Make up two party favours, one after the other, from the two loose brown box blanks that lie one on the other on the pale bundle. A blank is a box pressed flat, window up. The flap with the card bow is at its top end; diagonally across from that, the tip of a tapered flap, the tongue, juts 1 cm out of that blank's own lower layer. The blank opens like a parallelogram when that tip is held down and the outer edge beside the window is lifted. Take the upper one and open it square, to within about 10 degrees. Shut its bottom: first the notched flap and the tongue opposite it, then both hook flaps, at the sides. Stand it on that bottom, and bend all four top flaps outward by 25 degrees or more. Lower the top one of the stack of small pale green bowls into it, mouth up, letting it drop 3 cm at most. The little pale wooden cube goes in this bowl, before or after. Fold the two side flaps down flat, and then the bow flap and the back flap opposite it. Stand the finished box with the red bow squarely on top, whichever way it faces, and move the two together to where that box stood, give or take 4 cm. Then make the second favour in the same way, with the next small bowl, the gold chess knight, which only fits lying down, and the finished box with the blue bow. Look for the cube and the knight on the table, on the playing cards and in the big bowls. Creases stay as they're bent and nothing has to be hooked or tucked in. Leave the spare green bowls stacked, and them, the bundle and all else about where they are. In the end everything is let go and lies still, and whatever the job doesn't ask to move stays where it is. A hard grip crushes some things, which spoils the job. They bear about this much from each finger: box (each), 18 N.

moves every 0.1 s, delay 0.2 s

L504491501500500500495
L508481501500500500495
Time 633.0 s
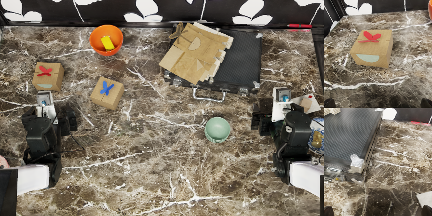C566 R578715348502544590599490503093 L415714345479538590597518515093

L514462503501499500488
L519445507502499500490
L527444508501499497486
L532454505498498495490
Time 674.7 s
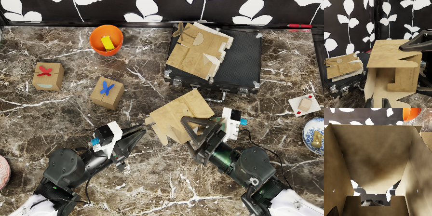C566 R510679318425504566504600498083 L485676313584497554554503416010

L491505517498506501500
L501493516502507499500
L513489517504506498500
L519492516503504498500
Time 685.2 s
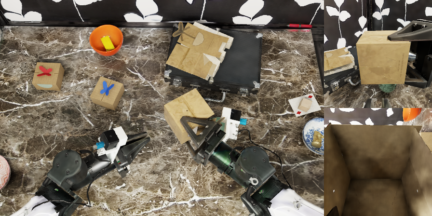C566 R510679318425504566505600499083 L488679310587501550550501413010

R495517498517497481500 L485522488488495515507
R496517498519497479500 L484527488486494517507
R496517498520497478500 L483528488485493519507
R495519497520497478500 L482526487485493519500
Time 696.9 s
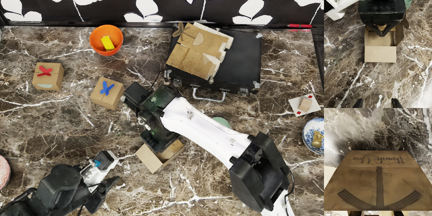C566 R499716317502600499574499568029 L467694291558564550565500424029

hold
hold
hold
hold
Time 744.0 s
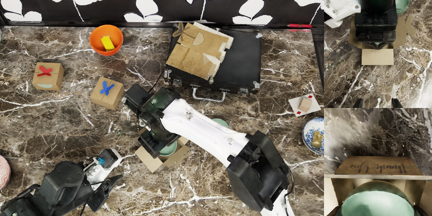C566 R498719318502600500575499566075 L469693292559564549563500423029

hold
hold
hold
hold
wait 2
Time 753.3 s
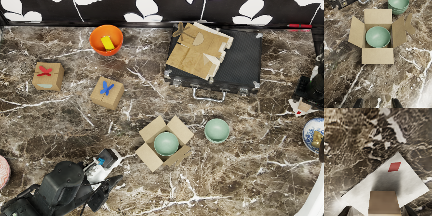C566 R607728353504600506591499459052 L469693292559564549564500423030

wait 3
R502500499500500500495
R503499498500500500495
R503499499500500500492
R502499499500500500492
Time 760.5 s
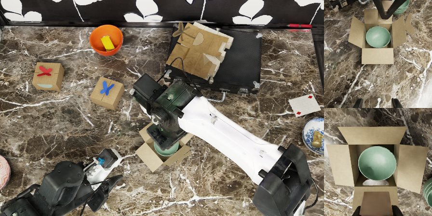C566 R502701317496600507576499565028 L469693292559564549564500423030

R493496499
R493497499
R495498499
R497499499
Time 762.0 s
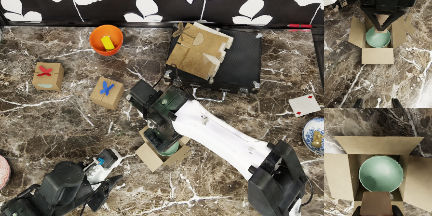C566 R500710318496600507575499566028 L469693292559564549564500423030

R500519506
R503520504
R503520503
R503518503
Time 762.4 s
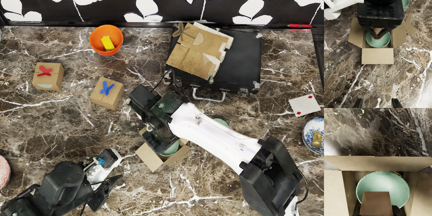C566 R498716319495600508575499567028 L469693292559564549564500423030

R504514503
R504513503
R504513503
R505515502
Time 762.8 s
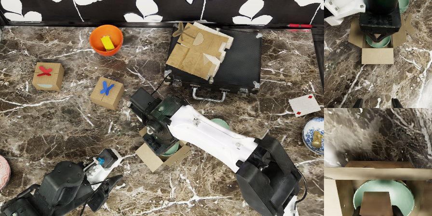C566 R498720319494600508575499567028 L469693292559564549564500423030

R506516501
R506513501
R506510502
R505508502
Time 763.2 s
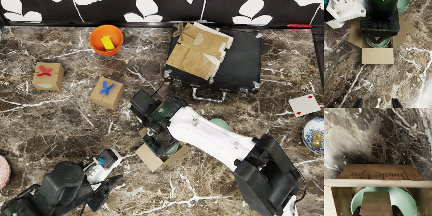C566 R498722319494600508575499567028 L469693292559564549564500423030

R506507502
R506507501
R506507501
R505506501
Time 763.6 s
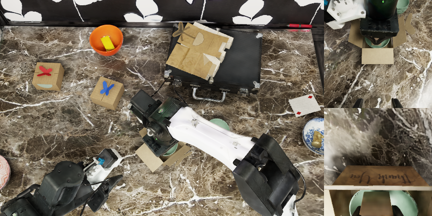C566 R498723319494599508575499567028 L469693292559564549564500423030

R502503501
hold
hold
hold
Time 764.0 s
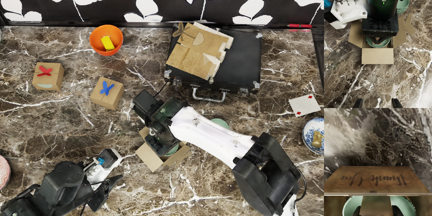C566 R499724320495600508575499566028 L469693292559564549564500423030

hold
R500500499500500499514
R501500499500500499512
R501500499500500500507
hold
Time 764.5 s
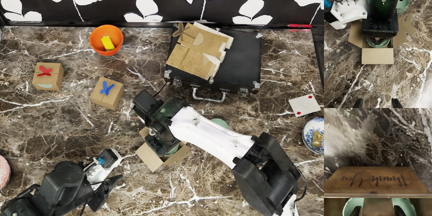C566 R499724320495600508575499566036 L469693292559564549564500423030

hold
R499498500
R499498500
R499498500
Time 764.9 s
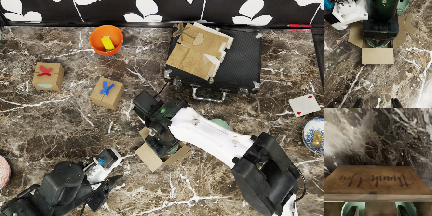C566 R499725320495600507575499566040 L469693292559564549564500423030

R500489500
R500481500
R500466500
R499452501
R499440498503500503517
R503434492505500505517
R510445485509500508512
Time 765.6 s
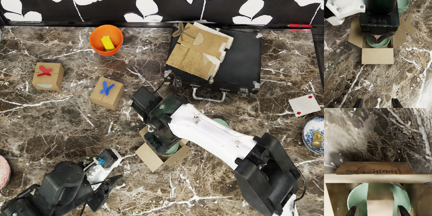C566 R499719320495600507575499566044 L469693292559564549564500423030

R514458481513500512500
R515475478516500515500
R511484484519501517500
R505488493521502519500
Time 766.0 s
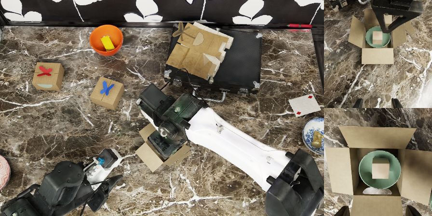C566 R503705314488598514574500567059 L469693292559564549564500423030

R501487498523503521500
R499488500524503522508
R497488500524503523508
R496490502523503523512
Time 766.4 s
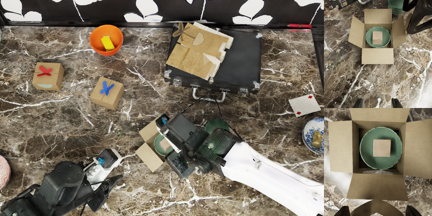C566 R510706306476593528573499568061 L469693292559564549564500423030

R495491504523503523508
R494493505522503522512
R493494505521503521509
R491492507520503521511
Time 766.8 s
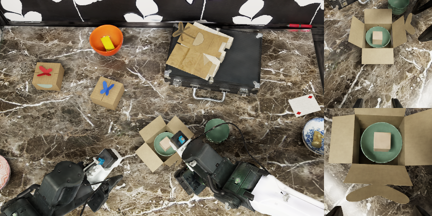C566 R514711301463582543573497568076 L469693292559564549564500423030

R490492509519503521507
R489490510518504520507
R488490511517503519500
R486487512516503518500
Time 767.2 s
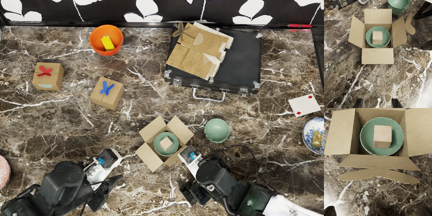C566 R516717299454571553573496568089 L469693292559564549564500423030

R486487513514503517500
R486488513513503515500
R486487512512502514500
R487487511511502513500
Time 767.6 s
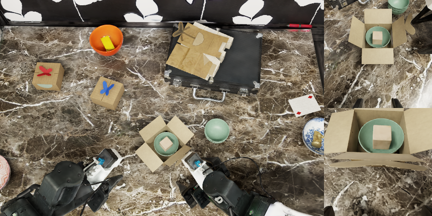C566 R516722300449562560574496567092 L469693292559564549564500423030

R487486511511502512500
R488486510510501512500
R489486509510501511500
R490485508509501510500
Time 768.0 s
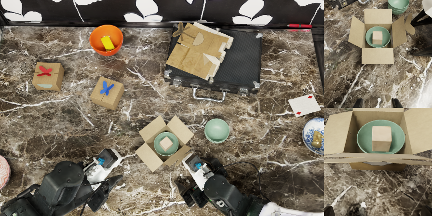C566 R515724301447556563575497566092 L469693292559564549564500423030

R490485509508502510500
R491485508508502509500
R492488507508502509500
R494487506507502508500
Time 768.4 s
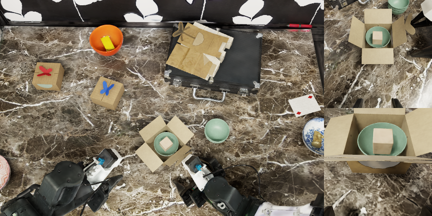C566 R514726302444552565575497566092 L469693292559564549564500423030

R494485506506501507500
R493482506506501507500
R494483506506501506500
R495485505505501506500
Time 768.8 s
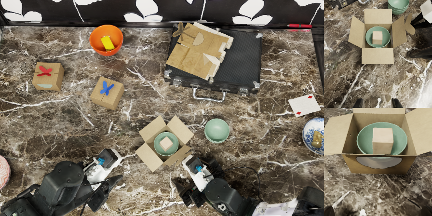C566 R513727302444550566575497566092 L469693292559564549564500423030

R495486505504501505500
R497489504503502504500
R498492503503501503500
R498494502502501502500
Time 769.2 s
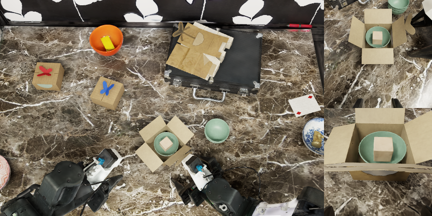C566 R512724303442546567575498566092 L469693292559564549564500423030

R498496501
hold
hold
hold
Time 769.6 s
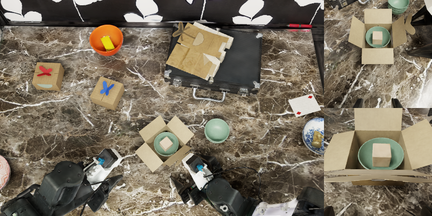C566 R512723304442544569576498565092 L469693292559564549564500423030

L502508502501500499500
L504515505
L508527510502500498489
L510533513503501497489
R499501502 L512533516504501496488
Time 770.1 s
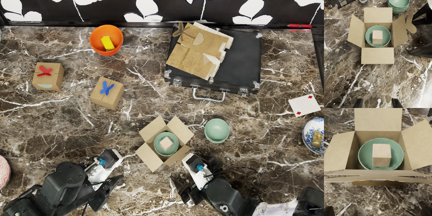C566 R512722304442543569576498565092 L469696292559564549564500423027

R497502503 L514527517506502494493
R494503506501500501500 L516519517508502493492
R492504509 L516514516508502493500
R491505510502500502500 L515509515508502493500
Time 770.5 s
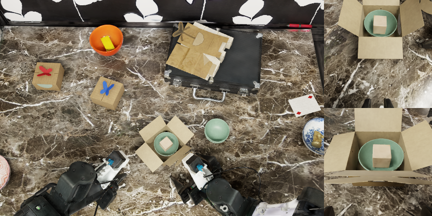C566 R512722304442543569576498565092 L471710295558566548564499423012

R489500512503500503500 L514507514508502493500
R489499512503500504500 L512506512508502494500
R489498513503500504500 L510504511507502494500
R489499513503500504500 L509502509507502494500
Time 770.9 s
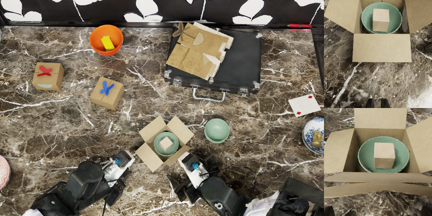C566 R509725305442543569576497565092 L473718298559564549564499423008

R489500513503499504500 L508501508506502495500
R489501513503499504500 L508502506505502495500
R489501513503499504500 L507502505505502496500
R488501512503499504500 L506502503504502496500
